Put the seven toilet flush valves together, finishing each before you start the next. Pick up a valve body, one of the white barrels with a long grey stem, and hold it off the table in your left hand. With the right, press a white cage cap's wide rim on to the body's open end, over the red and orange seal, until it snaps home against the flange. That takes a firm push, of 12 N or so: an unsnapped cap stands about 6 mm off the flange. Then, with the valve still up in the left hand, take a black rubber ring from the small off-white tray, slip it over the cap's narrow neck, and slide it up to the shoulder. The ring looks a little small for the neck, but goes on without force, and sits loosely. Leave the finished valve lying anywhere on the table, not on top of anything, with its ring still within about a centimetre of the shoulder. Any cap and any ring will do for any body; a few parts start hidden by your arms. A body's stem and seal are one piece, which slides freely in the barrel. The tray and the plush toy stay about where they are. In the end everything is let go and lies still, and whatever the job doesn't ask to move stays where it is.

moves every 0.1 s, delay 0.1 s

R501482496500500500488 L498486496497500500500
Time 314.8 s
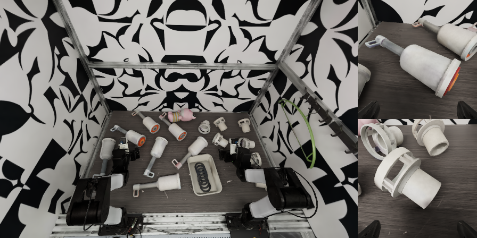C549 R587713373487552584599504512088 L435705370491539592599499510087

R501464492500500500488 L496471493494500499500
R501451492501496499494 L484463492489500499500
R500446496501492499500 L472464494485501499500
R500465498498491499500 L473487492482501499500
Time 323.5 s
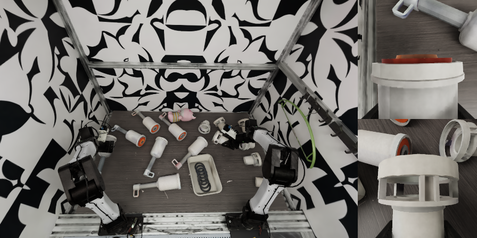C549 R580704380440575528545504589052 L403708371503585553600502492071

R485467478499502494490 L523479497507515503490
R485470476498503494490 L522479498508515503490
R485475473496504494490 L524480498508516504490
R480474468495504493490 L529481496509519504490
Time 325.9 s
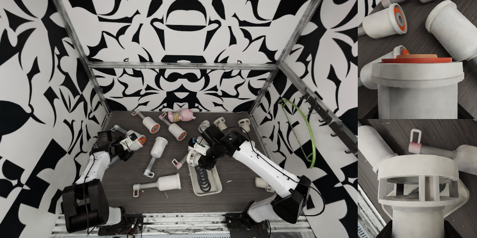C549 R537678333476596511551503586052 L444697363539572558560527425071

R464494501500505495490 L538484494513523504490
R467495512501506496490 L541483494514525504490
R480494515502506498490 L545483492514527504490
R491494511503505499490 L547483491515528504490
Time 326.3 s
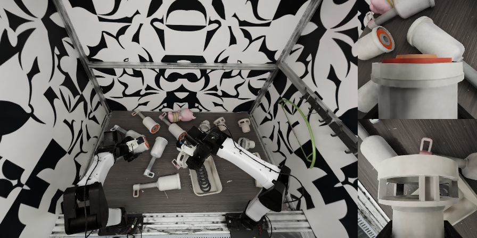C549 R525679332482598508553503585052 L454696362548569554543535417071

R500492504503503500490 L546483491515528504490
R499489504503501501490 L546483490515528504490
R498489504504501502490 L545482491515528504490
R498489505504500502490 L545481492515529503490
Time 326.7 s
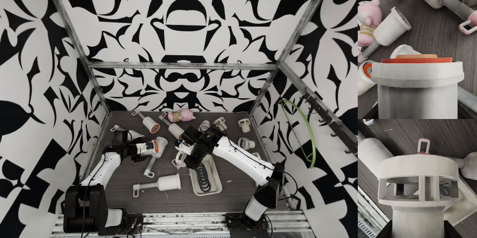C549 R524679333485599508556502583052 L469695358558567545517544412071

R498492504503500502490 L544479493515529503490
R498493503 L545480494514529503490
R499495502 L531485495510520502490
R499497501 L528488494509519501490
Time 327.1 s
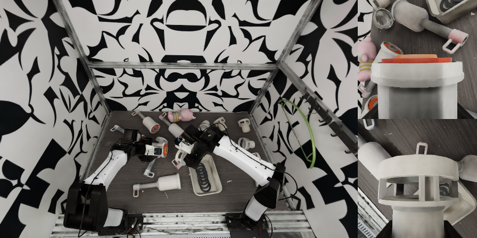C549 R524678334484598510556501583052 L482692356566566536491555417071

L526488494508517501490
L527487495508518501490
L522487496506514500490
L517488496505512499490
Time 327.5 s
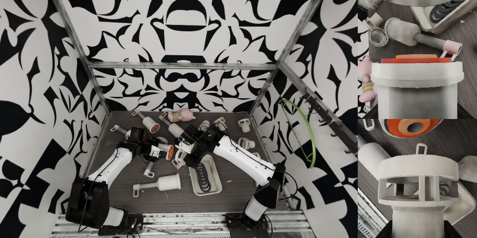C549 R524677334483598510556501583052 L490691354569566529476560423071

L515489496504511499490
L516489497504511499490
L516488497504510499490
L515489496504509499490
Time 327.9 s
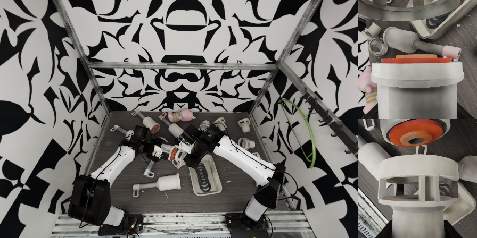C549 R524677334483598510556501583052 L493690354570566526468561428071

L513489496503508499490
L512489497503508499490
L511490498503508499490
L508491498503506498490
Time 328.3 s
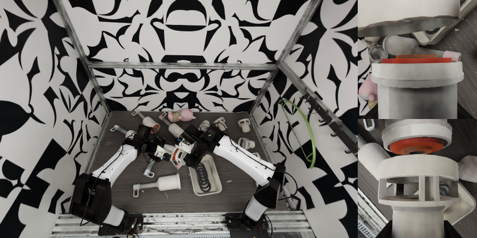C549 R524677334483598510556501583052 L496689353571567523463563431071

L506492498502505498490
L505492498501504498490
L505492498501503497490
L505491499501503497490
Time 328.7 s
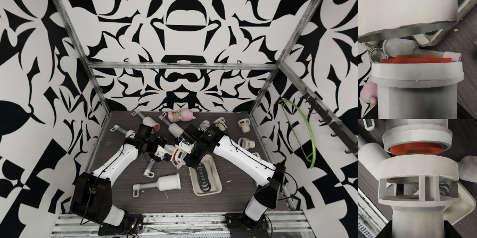C549 R524677334483598510556501583052 L497689353571567522461563433071

L504491499501503497490
L504492499501503497490
L503494499
L502497499
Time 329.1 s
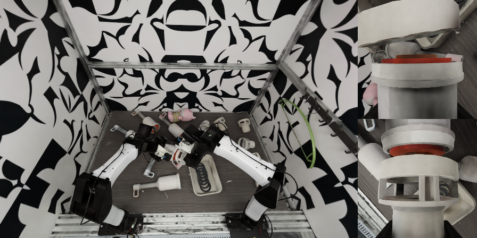C549 R524677334483598510556501583052 L498687353573565521461565434071

hold
hold
hold
hold
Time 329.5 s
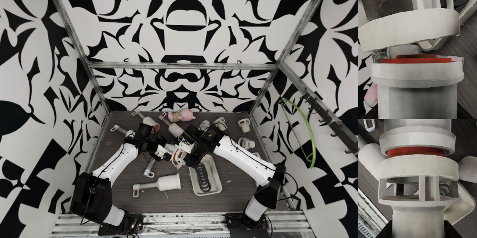C549 R524677334483598510556501583052 L498687353574564520461565435071

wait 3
L502500499
L505500497
L507500496
L507500496
L505500497
L503500498501497501490
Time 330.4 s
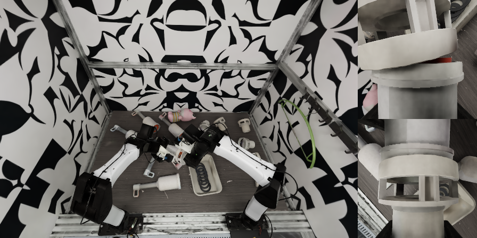C549 R524677334483598510556501583052 L501687351574564518460564435071

R500504500501500501490 L501500499501497501490
R500508500502500502490
R500513500
R501518499 L498500499
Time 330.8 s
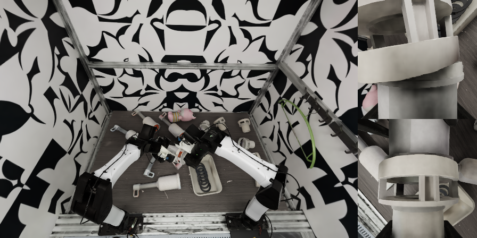C549 R524677334481597512556501583052 L502687351574565518460564434071

R499518501 L498500499
R498517502500500500490 L498498499
R498516502501500503490 L500495500
R498516501503499505490 L501494501
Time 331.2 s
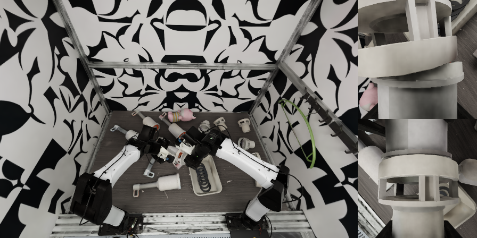C549 R524679334480597514556500583052 L501688350572566519460563433071

R497516503504499507490 L502494500
R494514504505499510490 L502497499
R493513504506499511490
R493513504506498512490
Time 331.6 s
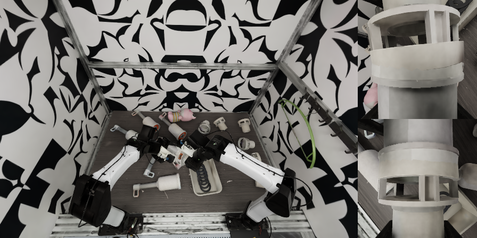C549 R524682334473594519556499583052 L501687351573565521461565434071

R491509505503498515490 L502500497
R490505507500499518490 L504500495499502499490
R487500508495499519490 L506499493498503498490
R485496508491499519490 L507499491497504498490
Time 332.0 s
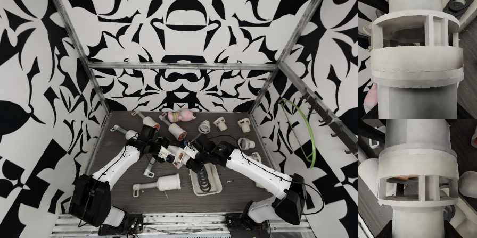C549 R523683335461589523555503583052 L502686351573565521461565435071

R485495507493499515490 L506500491497504498490
R485497507496499511490 L506501490497504498490
R485498507499499508490 L505501490497504499490
R485498507500499508490 L505502490496504499490
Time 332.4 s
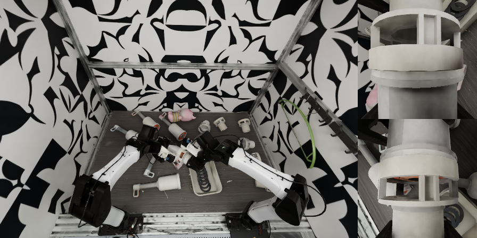C549 R523682335454587517555513582052 L502686351574564521462566435071

R486498507500499508490 L505502490496503499490
R486498507500499507490 L505502490496504499490
R486498508501499507490 L504502491497503499490
R486498508502499506490 L504502491497503499490
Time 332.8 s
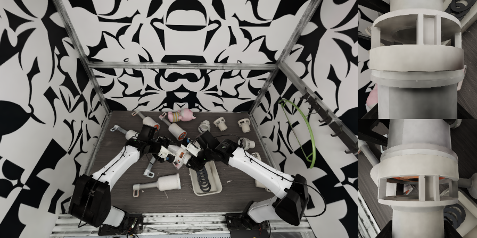C549 R523682335453587515555516582052 L502686351574564521462566435071

R484494511503499508490 L508501489497505498490
R482490515504499511490 L511498486497506497490
R479486518506499512490 L515496483497508495490
R476482522510499513490 L519494479496510494490
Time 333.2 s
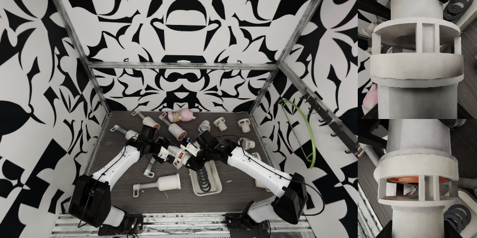C549 R522683334451587511555520581052 L502686350574565519461564434071

R473477525513499514490 L522492475495512492490
R470473528515498516490 L525491471494514491490
R466469531517498517490 L528489467494516489490
R463465534519498519490 L531488463493517488490
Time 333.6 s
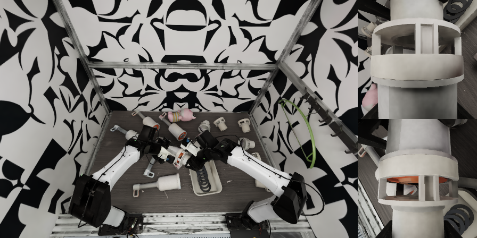C549 R522684334451586510555522581052 L502687349573565519461564434071

R463465534519498519490 L531488463493517488490
R464466535519498519490 L530488464493517488490
R463466534519498519490 L530488464493517488490
R463466534519498519490 L530488464493517488490
R470473529516499515490 L524490472495513491490
R476479524513499512490 L519492479496511492490
R480483521511499510490 L515494484497508494490
R481484519511499509490 L514494485498508494490
R484487516509499508490 L511496489498506495490
R487490514508499506490 L509497492499505496490
R489491512507499505490 L507497494499504497490
R491493510506499505490 L505498496500503497490
R493495509505499504490 L504498498500502498490
R494496507504499503490 L502499500500501499490
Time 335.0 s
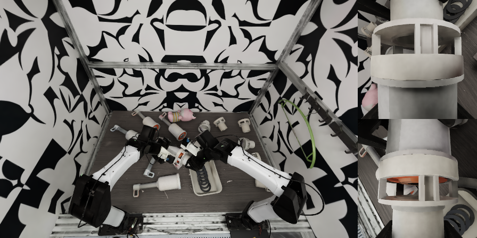C549 R522684334450586510555523581052 L502687349573565519461564434071

R496498506504499502490 L500499502501500499490
R497499505504499501490 L499500503
R497498505504499501490 L500500503
R497498505503499501490 L500500502
R497498505503500501490 L500500502
R497498505503499501490 L500500502
R497498505503499501490 L500500502
R497498505503499501490 L500500502
R498499504503499501490 L500500502
R498498504503499501490
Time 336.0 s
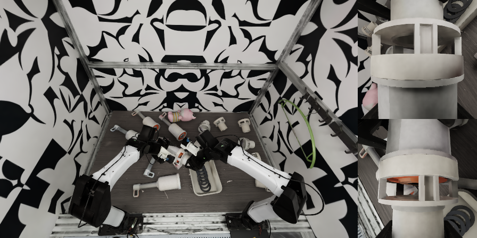C549 R522684335450586510555523581052 L502687350573565520461564434071

R499499503
R499499502
R499499501
R499498501
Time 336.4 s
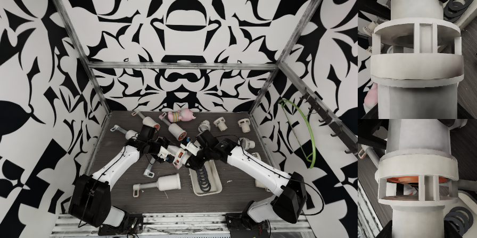C549 R522684335449586511554522581052 L501686351573565521461565435071

R499498501 L502500499
R499498501 L501500498
L501500498
L501500498
L501500498
L501500498
L501500498
R500498501501501500529
R500498501501501500529
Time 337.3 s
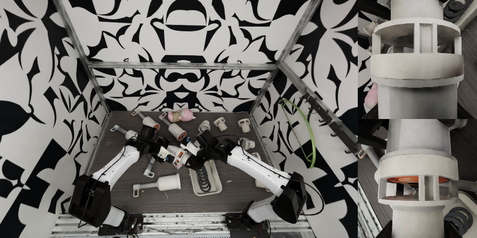C549 R521683336448585512554521582056 L502686350574564520461565435071

R503501498499501498520
R511509490494502494500 L493503508501496504490
R511509490493503494500 L493503508501496504490
R511509490494503494500 L493503508501496504490
R523501484494502494500 L485502513500496502490
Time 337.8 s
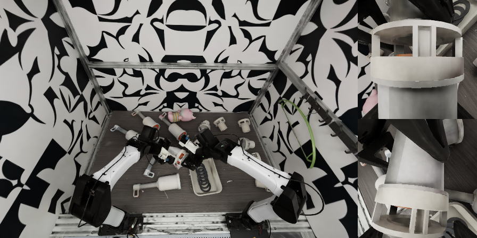C549 R519681338444582515552519584080 L504686348576563516460565435071

R534493479494502494500 L477501518500496500490
R539489476495501495500 L475500520500496498490
R546495471491507490500 L474488516498496492490
R550507466487511484500 L477477507496497486490
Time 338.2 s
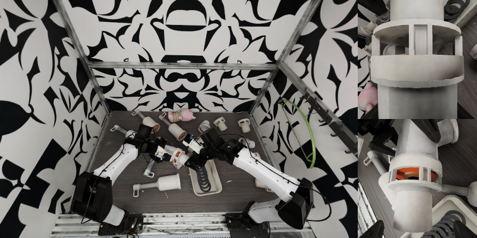C549 R523675336444581518553519582080 L498688351576563516464561430071

R541518470485510484500 L485477503497499488490
R541531470484513481500 L487473499496499486490
R541540470483516480500 L487469494495499484490
R536538472485513482500 L489473495496499487490
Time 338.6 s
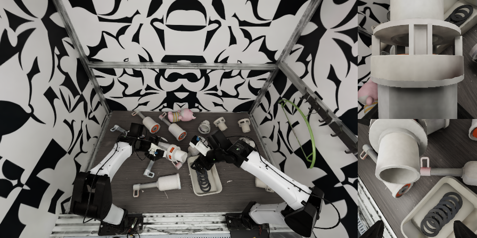C549 R532676331452586518563519575080 L492684352583554515474560424071

R535543471485514481500 L492478498499498492490
R534545472485516480500 L498482498501500496490
R531540474486514482500 L499484499503500498490
R531543475486515481500 L499486500503500499490
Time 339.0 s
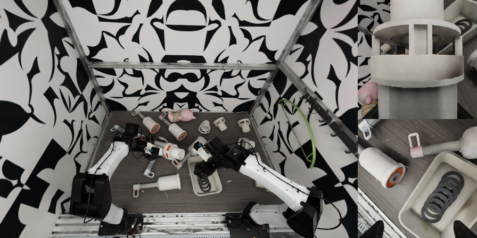C549 R537685327464592515574518565080 L490681351587547513481557421071

R530546476486517480500 L499487501504499499490
R528543477487514481500 L498488501504499499490
R527544480486514481500 L498492501
R525542483487514482500 L499496502
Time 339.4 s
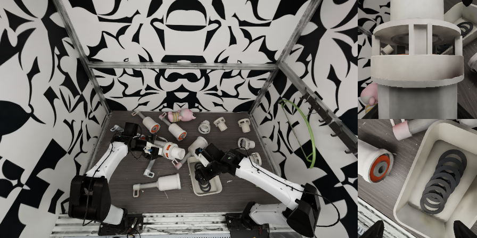C549 R541694323475596512583515553080 L490678350588546514481559422071

R525542482487514482500 L499500503
R523534482489510484500 L499501503
R521529484491509485500 L499501502
R520526485492507486500 L499501502
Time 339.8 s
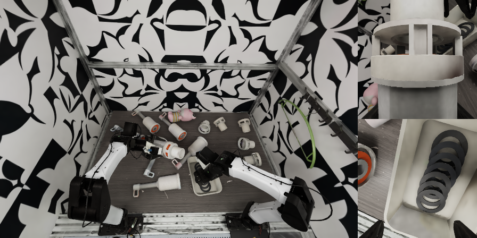C549 R542702322484599507590511542080 L490677350588546515482560422071

R521528485491507486500 L500502501
R522527484491506486500 L500502501
R522524484491505486500 L500502501
R522522484492504487500 L500502500
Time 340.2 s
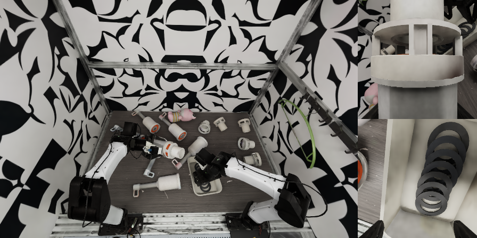C549 R542706322488599506593509536080 L490677351588545515482561423071

R522522484491504486500 L500502500
R523522483491504486500 L500502500
R523520484492503487500 L500502500
R522516484493501488500 L500502500
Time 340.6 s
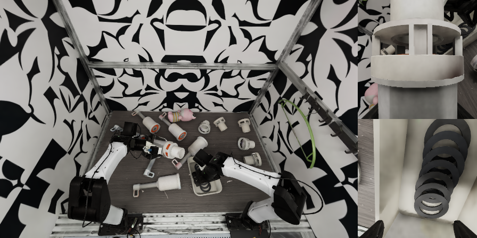C549 R543710321491600504594507532080 L490677351588545515482561423071

R522513484493501489500 L500502500
R522512484493500489500
R523512483493500489500
R523513483493500488500
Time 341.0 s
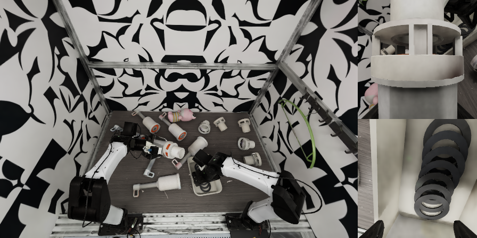C549 R543710322492600504595507531080 L490677351588545515482561423071

R521511484493500489500
R517507487494500491500
R513503490496500494500
R508501494497500496500
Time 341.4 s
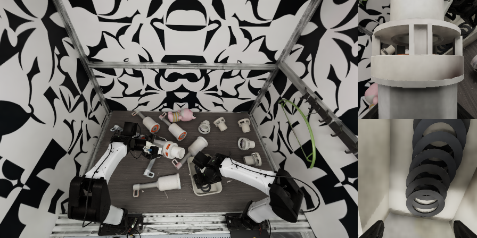C549 R546713319498600500595501531080 L490677351588545515482561423071

R505500496
R502499499
hold
R498499501
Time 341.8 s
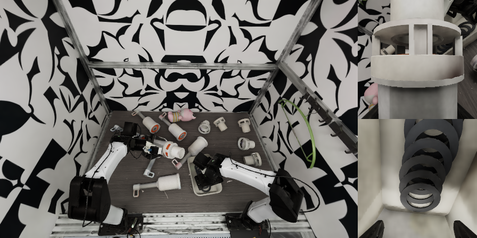C549 R548713317502600498595499531080 L490677351588545515482561422071

R498499501
R498499502
R498499502
R498499502
R498499502
R498499501
R498499502
R500508501
R501515500501501501500
R503520499
R504521498
R502519500
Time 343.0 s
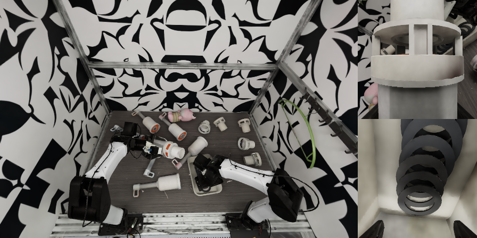C549 R549717317502600497595499531080 L490677351588545515482561422071

R500516501
R500514501
R500513500
R501513500
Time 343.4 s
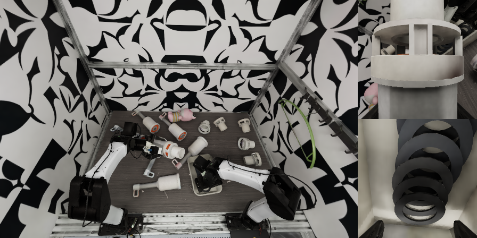C549 R549721317502600498595499531080 L490677351588545515482561422071

R502513499
R502512500
R502509499
R502506499
